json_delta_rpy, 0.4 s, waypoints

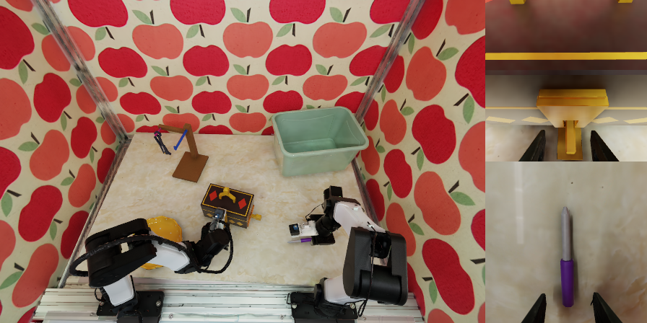R 214 -303 31, -1 20 -98, 100 9 1, 47. L 263 29 25, 81 -23 -54, -28 -96 0, 43. Camera -87 -64 885, 61 2 -79, 1 -100 -1

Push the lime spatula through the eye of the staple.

{"right": {"position": {"x": -1.1, "y": 4.5, "z": -14.0}, "rotation": {"roll": 0.5, "pitch": 0.5, "yaw": 0.5}}, "left": {"position": {"x": -18.4, "y": 11.0, "z": 12.6}, "rotation": {"roll": 0.6, "pitch": -0.3, "yaw": 1.3}, "grip": 0.47}}
